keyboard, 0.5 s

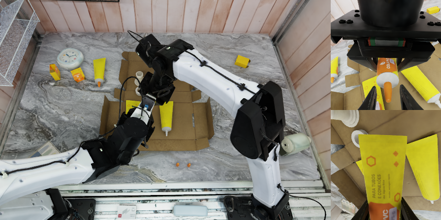R -33 598 345, -30 96 2, 87 28 -40, 40. L -50 579 291, 25 41 88, 90 25 -37, 34. Camera 702, 3 89 45, 100 -3 0

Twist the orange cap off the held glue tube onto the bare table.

R> x8 L> a1 r1 x1
